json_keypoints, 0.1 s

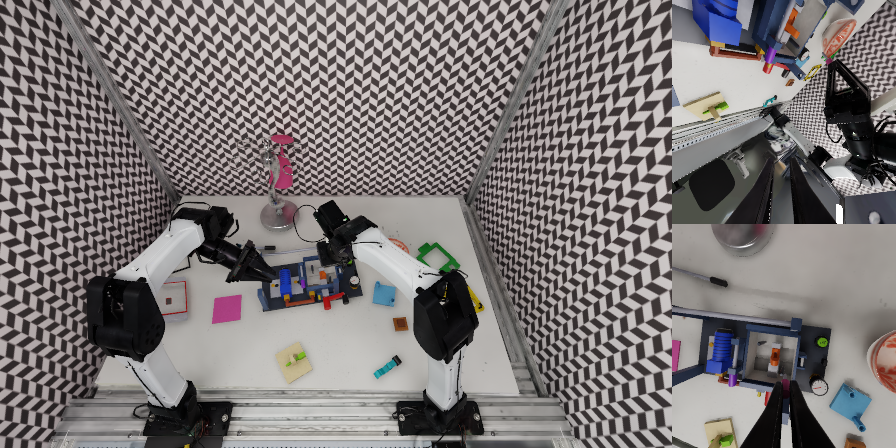R 375 -45 141, 36 20 -91, 30 -95 -8, 9. L 282 111 201, -22 -84 -50, 60 -52 61, 15. Camera -107 -60 880, 63 0 -77, 0 -100 -1
{"right": {"points": [331.3, -68.4, 250.3, 370.6, -31.3, 142.2, 379.2, -58.6, 139.7]}, "left": {"points": [308.3, 212.0, 260.7, 292.1, 102.3, 211.6, 271.0, 120.7, 190.1]}}

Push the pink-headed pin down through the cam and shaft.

{"right": {"points": [352.3, -54.2, 220.9, 380.1, -19.4, 109.1, 383.7, -38.7, 105.7]}, "left": {"points": [308.2, 211.9, 261.0, 292.2, 102.1, 211.8, 270.8, 120.8, 190.1]}}
